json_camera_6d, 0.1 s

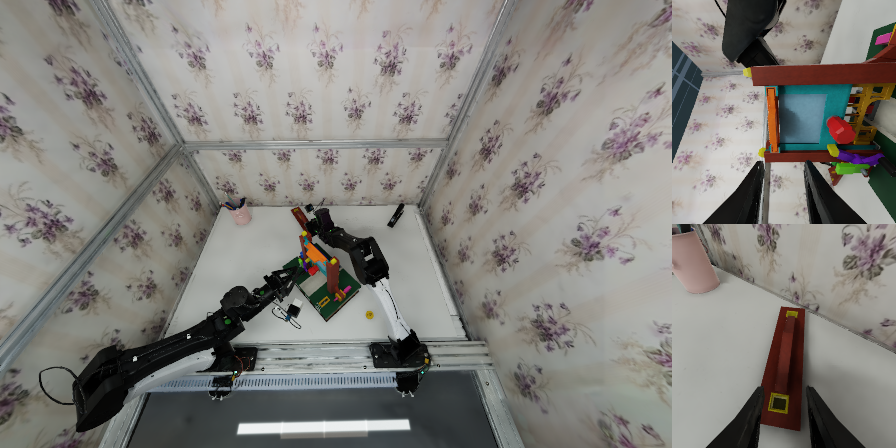R -134 -6 1079, -55 -22 80, 78 -48 40, 36. L -137 164 712, 74 -52 42, -1 62 78, 35. Camera 883, 0 -65 -76
{"right": {"position": [-0.134, -0.006, 1.079], "rotation": [-0.300, -0.848, -0.438, 0.776, -0.484, 0.405], "gripper": 0.036}, "left": {"position": [-0.137, 0.164, 0.712], "rotation": [0.671, 0.587, -0.452, -0.014, 0.620, 0.784], "gripper": 0.035}}

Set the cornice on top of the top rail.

{"right": {"position": [-0.135, -0.008, 1.078], "rotation": [-0.298, -0.844, -0.446, 0.773, -0.487, 0.407], "gripper": 0.036}, "left": {"position": [-0.137, 0.164, 0.712], "rotation": [0.670, 0.587, -0.453, -0.013, 0.620, 0.784], "gripper": 0.036}}
